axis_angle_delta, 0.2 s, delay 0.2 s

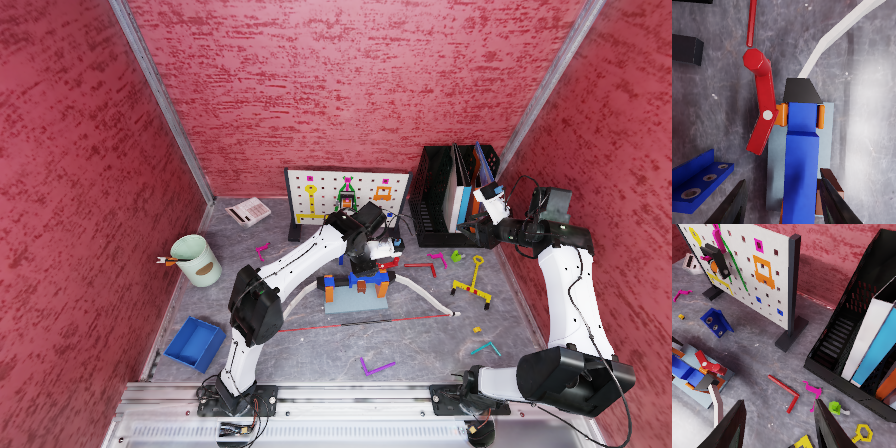R 359 -299 313, 67 47 -58, 58 -82 0, 48. L 314 -47 170, 14 -36 -92, -99 -15 -9, 54. Camera -111 64 879, 63 -2 -77, -1 -100 2

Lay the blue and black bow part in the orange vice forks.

right rotation: -0.50 0.39 -0.78 0.1; gripper: 4.8
left position: -1.7 -0.6 -0.5; rotation: 0.33 0.56 -0.76 5.0; gripper: 5.2
